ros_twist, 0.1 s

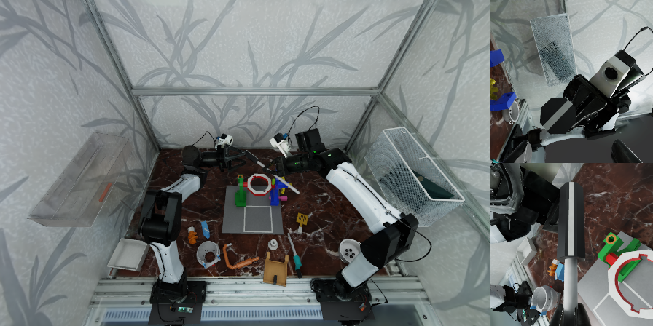R 346 -25 310, 22 81 -55, 58 -56 -60, 10. L 395 66 317, -2 -100 7, -14 7 99, 61. Camera -111 61 894, 64 -1 -77, -1 -100 0

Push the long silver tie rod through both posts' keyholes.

right_twist: {linear: {x: 0.000, y: 0.000, z: 0.000}, angular: {x: 0.00, y: 0.00, z: 0.00}}
right_gripper: {position: 0.000}
left_twist: {linear: {x: 0.000, y: 0.000, z: 0.000}, angular: {x: 0.00, y: 0.00, z: 0.00}}
left_gripper: {position: 0.062}
